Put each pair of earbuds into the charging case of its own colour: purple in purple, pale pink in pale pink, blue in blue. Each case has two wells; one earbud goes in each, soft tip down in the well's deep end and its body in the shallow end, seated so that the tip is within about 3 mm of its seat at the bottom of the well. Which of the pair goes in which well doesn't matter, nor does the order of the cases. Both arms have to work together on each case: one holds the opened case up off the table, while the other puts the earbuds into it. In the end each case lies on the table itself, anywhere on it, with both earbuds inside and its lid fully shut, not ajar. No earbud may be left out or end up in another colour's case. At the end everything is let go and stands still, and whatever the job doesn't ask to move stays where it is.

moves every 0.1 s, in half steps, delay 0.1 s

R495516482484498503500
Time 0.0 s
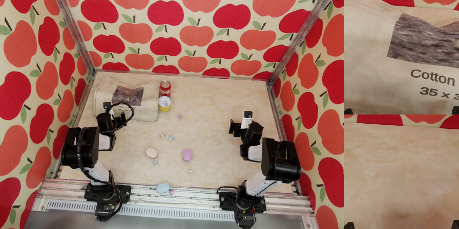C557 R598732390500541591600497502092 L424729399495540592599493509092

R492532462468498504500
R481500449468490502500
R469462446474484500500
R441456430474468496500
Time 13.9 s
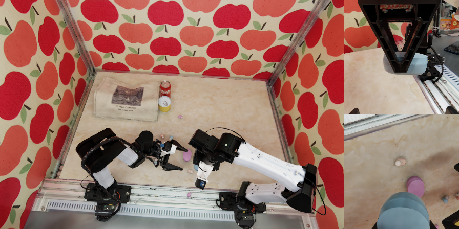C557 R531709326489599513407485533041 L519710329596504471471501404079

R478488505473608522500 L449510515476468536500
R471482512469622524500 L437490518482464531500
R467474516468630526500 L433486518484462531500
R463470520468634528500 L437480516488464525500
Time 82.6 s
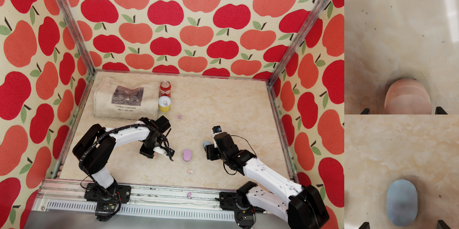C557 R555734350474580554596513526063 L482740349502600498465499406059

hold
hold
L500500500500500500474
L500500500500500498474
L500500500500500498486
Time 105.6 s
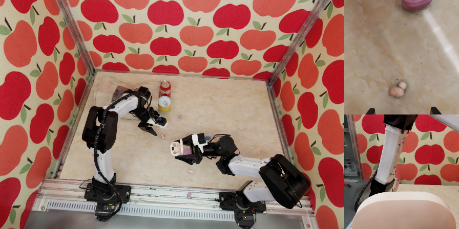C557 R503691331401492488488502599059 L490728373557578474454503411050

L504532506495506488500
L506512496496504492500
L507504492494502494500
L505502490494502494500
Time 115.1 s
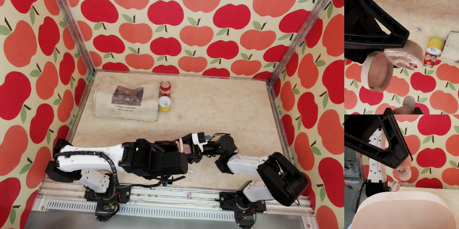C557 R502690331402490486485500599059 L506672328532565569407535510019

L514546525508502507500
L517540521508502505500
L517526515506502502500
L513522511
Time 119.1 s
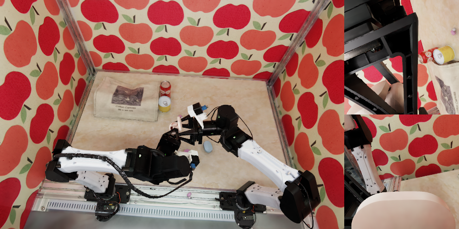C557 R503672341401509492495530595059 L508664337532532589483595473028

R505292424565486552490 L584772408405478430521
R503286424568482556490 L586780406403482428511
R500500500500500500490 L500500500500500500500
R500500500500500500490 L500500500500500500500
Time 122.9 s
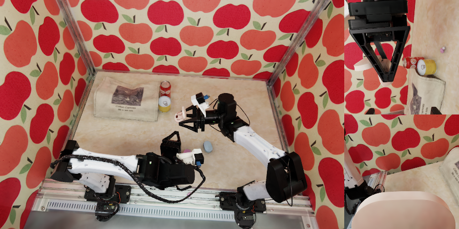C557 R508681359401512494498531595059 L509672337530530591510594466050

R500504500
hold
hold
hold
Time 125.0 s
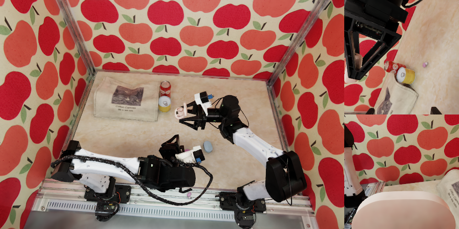C557 R507672360400499493493515599059 L512679335534532588545577455050

R499518490515484521490 L547664453440472414500
R498522496507486516490 L543662453438468412500
R496500504501490508490 L541660453439464416500
R497480508494492502490 L537662454439460422500
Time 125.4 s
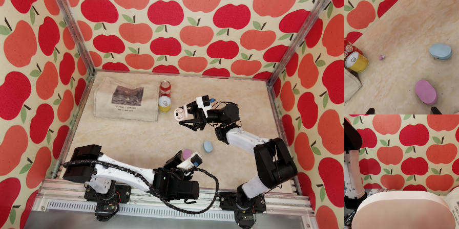C557 R506673359402490485485505599059 L517703329537541583575539447050

R497434508494496502490 L527654458446462437500
R499404508496498502490 L518648461455466451500
R502390502496500500490 L504618472468474468500
R504386496498500500490 L495594480479482483500
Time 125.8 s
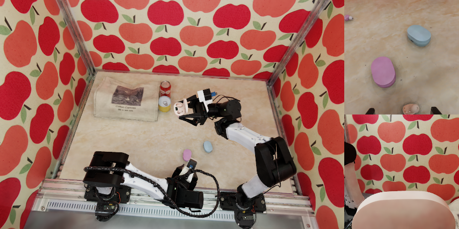C557 R505661359403487482481499598059 L522725323537549579590500457050

R504418500496502500490 L487560491488488493500
R500452506492502499490 L484540495494494500500
R497494514484502495490 L480532499499498508500
R497510516482502495490 L478530499501500512500
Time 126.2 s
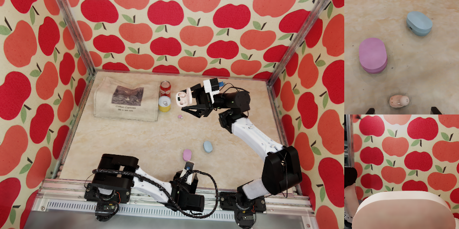C557 R506644357403485480481491598059 L523731321537552577593487464050

R497514514484502495490 L478530499503502514500
R497512512486502495490 L478530499503502516500
R497512512488502497490 L478528499503502514500
R499510512490502497490 L484520501503502512500
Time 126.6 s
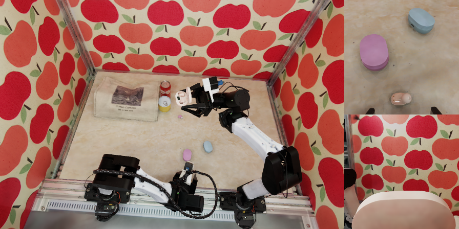C557 R506644358403486480481495598059 L522733321536552577593488465050

R499508510492502499490 L490510501501502508500
R499506508494502498490 L496502500
R501504508
R500502506
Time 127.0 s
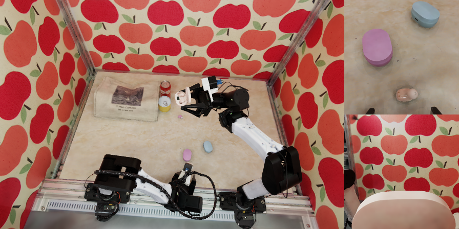C557 R506645358403487481481498598059 L521735321535553577593491464050

R500500504
R500500504
R500500504
hold
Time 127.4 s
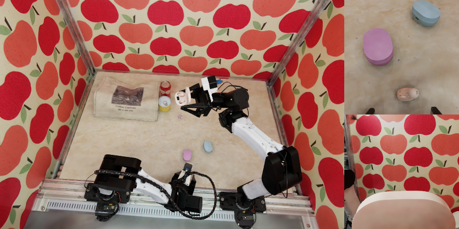C557 R506646358403487481481499598059 L521735321535554577593492464050

hold
hold
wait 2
L506500506502502500500
L511504509502504500500
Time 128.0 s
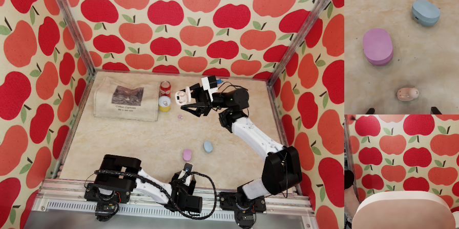C557 R506645359403486482482499598059 L521735321535554577593492464050

L515512517502504502500
L519520523502502504500
L520528529502498504500
L520534529500494506500
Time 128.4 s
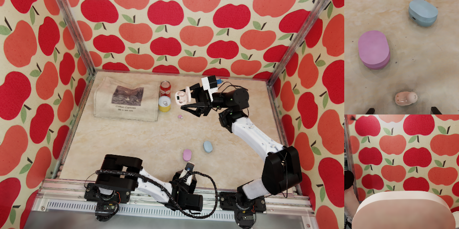C557 R506645359403486482482499598059 L522737322535554577592496461050

L521524521500494502500
L523514517
L519504511
L516500507
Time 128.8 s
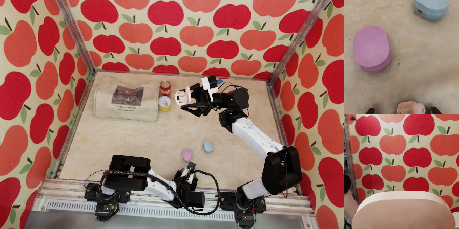C557 R506645359403486482482499598059 L523741325531554578593500463050

L514500505
L512500505
L512500505
L512500505
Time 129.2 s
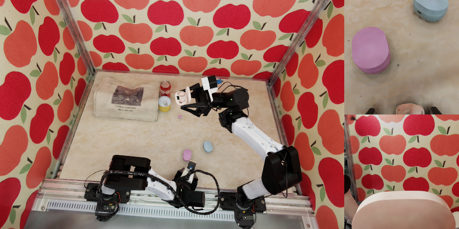C557 R506646359403486482482499598059 L523741325531554578593499463050

L510500503
L506500504
hold
hold
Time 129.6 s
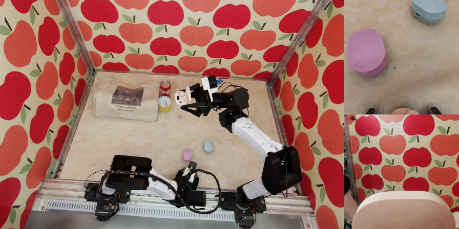C557 R506646359403486482482499598059 L525741326532554578593498464050

hold
hold
hold
L500500500500500502467
L500500500500500502467
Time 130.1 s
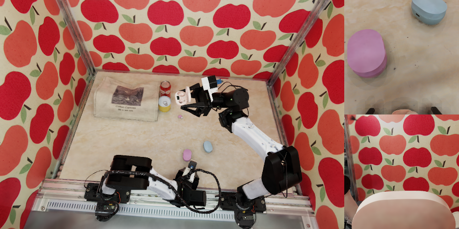C557 R506646359403486482482499598059 L525741326532554578593497464043

L500500500500500502483
L498502500500500502495
L496502500500500502495
L496502500500500502495
L484500497499500512505
L472498496495502520500
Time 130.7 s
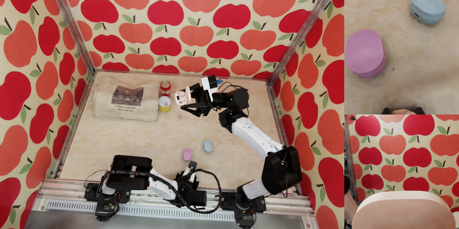C557 R506646359403486482482499598059 L525741326531554578593498464023

L467490488484504531500
L465482482470506538500
L467476478451506545500
L468472476437504548500
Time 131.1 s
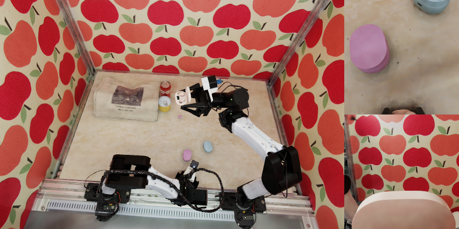C557 R506646359403486482482499598059 L523740325524564573592508462023

L474470474425502549500
L470474470417500549500
L468480466411498548500
L465492460405498546500
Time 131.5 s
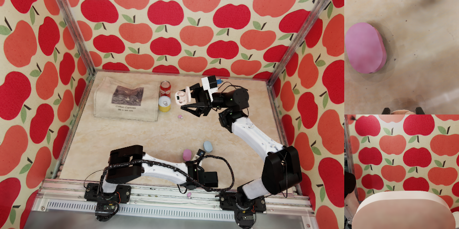C557 R506646359403486482482499598059 L525734326511588547592509461023

L468502462404494540500
L474496462404492532500
L486496475415488521500
L499496486427486511500
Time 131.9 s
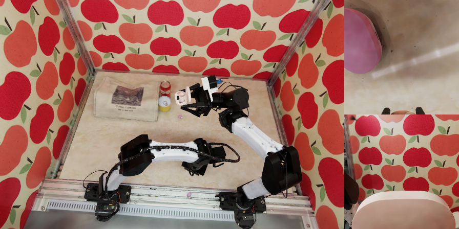C557 R506646359403486482482499598059 L526734327496600506593506463023

L497508488446490507500
L495516486462492504500
L492522476476498506500
L492526476484500503500
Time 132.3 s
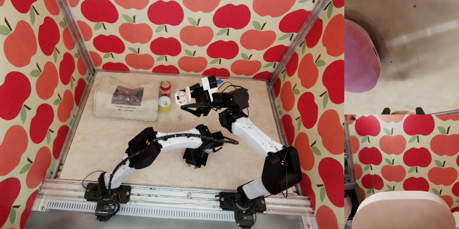C557 R506646359403486482482499598059 L527737329495598481595499469023

L493528478490500505500
L491532483492500504500
L491532485494500504500
L489532485494500504500
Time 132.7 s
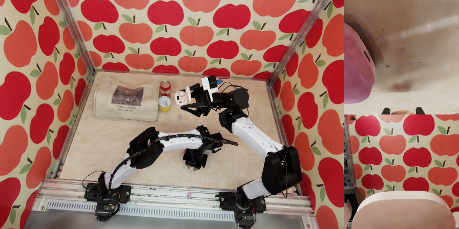C557 R506646359403486482482499598059 L526739328494598479595499469023

L491524485494500504500
L491520485494500504500
L493514486494500504500
L491512487494500504500
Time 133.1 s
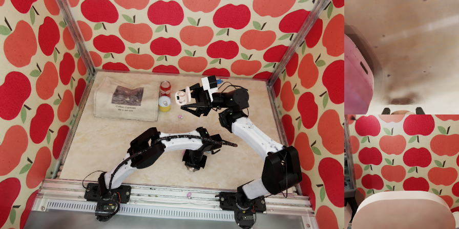C557 R506646359403486482482499598059 L526742328493598479595500469023

L491510487494500504500
L491508487494500502500
L491508487494500502500
L491508487494500504500
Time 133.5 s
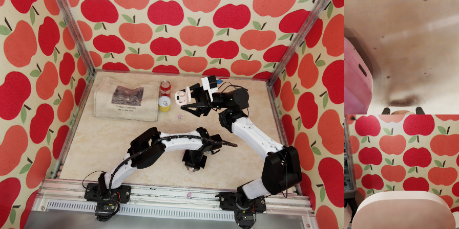C557 R506646359403486482482499598059 L526742327493597478595500469023

L493506488
L497502492
L496502492
L496502496
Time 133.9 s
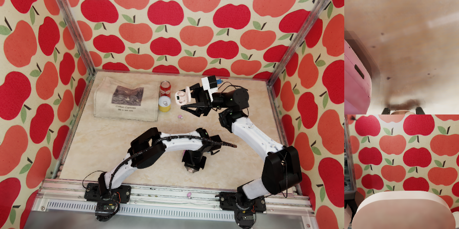C557 R506646359403486482482499598059 L525743327493597477595500469023

L496500496
L496500498
L496500498
hold
hold
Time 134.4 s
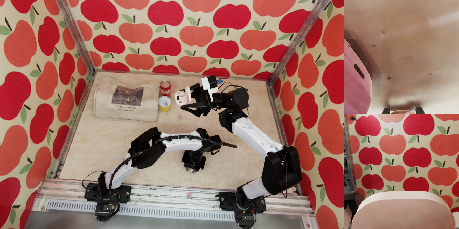C557 R506646359403486482482499598059 L525743326492597476595500469023

hold
hold
hold
L500500500502500498521
L500500500502500498521
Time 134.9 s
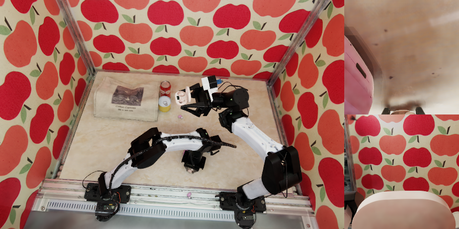C557 R506646359403486482482499598059 L525743326491597476595501469026

L500500502502500498514
L504498502
L504498502
L504500502
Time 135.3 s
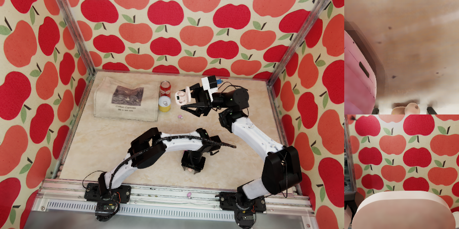C557 R506646359403486482482499598059 L524743326491597476595502469043

L509492511508500494500
L509486519513498491500
L516472531533500486500
L523460541551500479500
L528450538574502471500
L536442530588504466500
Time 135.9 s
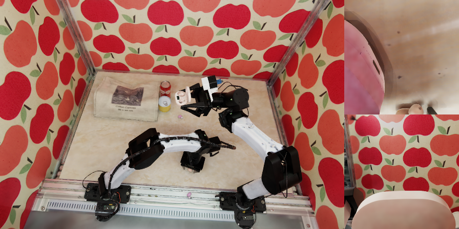C557 R506646359403486482482499598059 L524743328493599487595503469043

L539438518597502456500
L545440515601498448500
L539444514598492440500
L541440513594490430500
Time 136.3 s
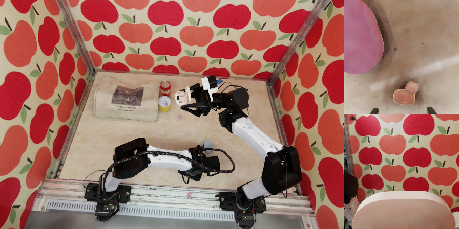C557 R506646359403486482482499598059 L523739324505596528592506462043

L527446508582490433506
L516450499570492435506
L514454501551494445500
L514456503537494456500
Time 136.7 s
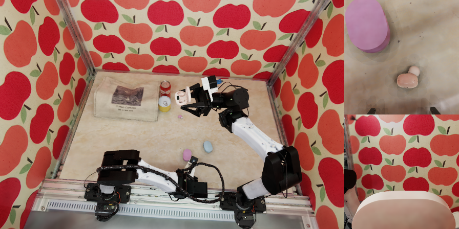C557 R506646359403486482482499598059 L520740320523578559592503460048

L525452510524494462500
L529450512516494469500
L527452510510494473500
L522456507509496477500
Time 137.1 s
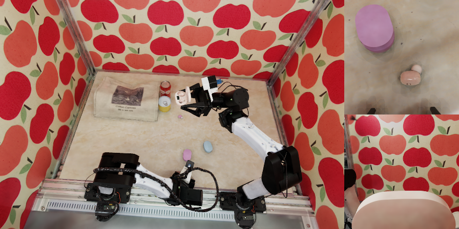C557 R506646359403486482482499598059 L519739320529569566592498461048

L518460507507496482500
L518462505507496484500
L514468503505496486500
L512478501503498490500
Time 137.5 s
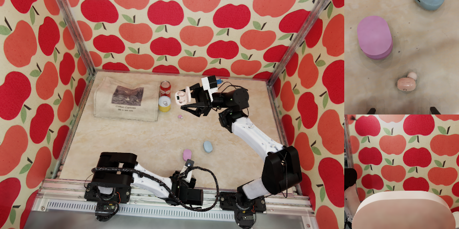C557 R506646359403486482482499598059 L521736321532566568592494462048

L508488501502500494500
L506494500
L504498500
hold
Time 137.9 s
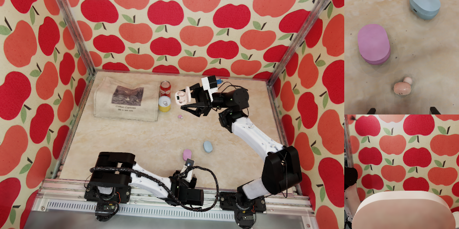C557 R506646359403486482482499598059 L522734321534564569592491462048

hold
L504504506500506502500
L507506512500510504500
L507516520500512506500
L506530526501512510500
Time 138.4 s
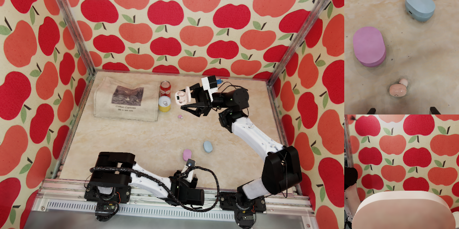C557 R506646359403486482482499598059 L523734322536563569591491460048

L506542528499506514500
L510550523499502516500
L507554516497500516500
L509550511495500514500
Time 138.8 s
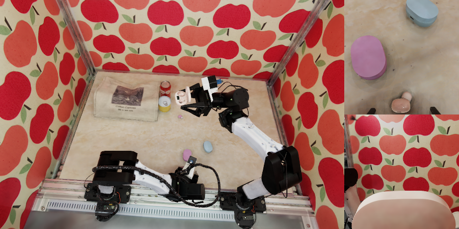C557 R506646359403486482482499598059 L524736326535562570591494459048

L506534508495502510500
L504526504495502508500
L500526502494502506500
L500526500495502508500
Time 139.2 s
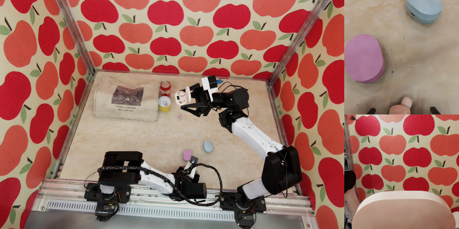C557 R506646359403486482482499598059 L525738327534563570591496459048

L498526500495502508500
L498526500495502508500
L496524500497502508500
L498516500
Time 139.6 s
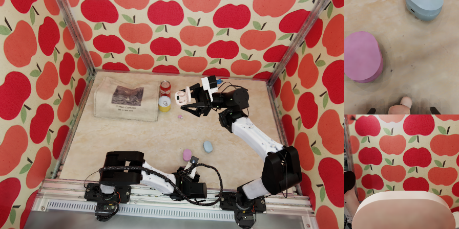C557 R506646359403486482482499598059 L525740327533565569591497459048

L500506500
hold
hold
hold
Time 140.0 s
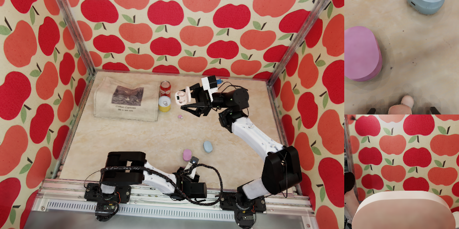C557 R506646359403486482482499598059 L525741327532566568591499458048

hold
L496500506
L493500510
L493500510500500498467
L494500504500500498467
L492500501500500500482
L494500498
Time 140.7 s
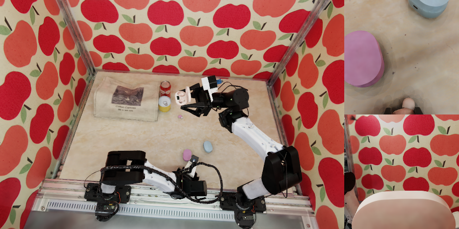C557 R506646359403486482482499598059 L525741328532566568591498459020

L494500498
L492500499
L482492499503508514506
L470486500506514528500
L466454500513532545500
L466424502520548557500
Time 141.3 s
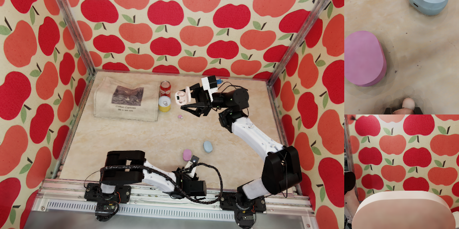C557 R506646359403486482482499598059 L524741328530567568589506455020

L468394504524566569500
L470376508529580576500
L463374510534588586500
L455380513536594594500
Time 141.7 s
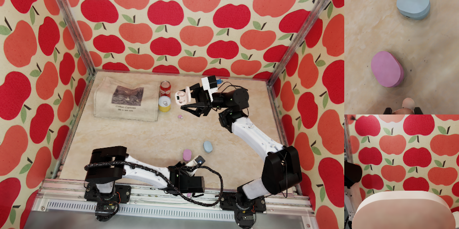C557 R506646359403486482482499598059 L521725329530568567566535434020

R501500512504500502490 L453384511538598600500
R502500524508500505490 L453386511538598600500
R499522552510502505490 L452384509538600600500
R496534570510506505490 L450382509538600600500
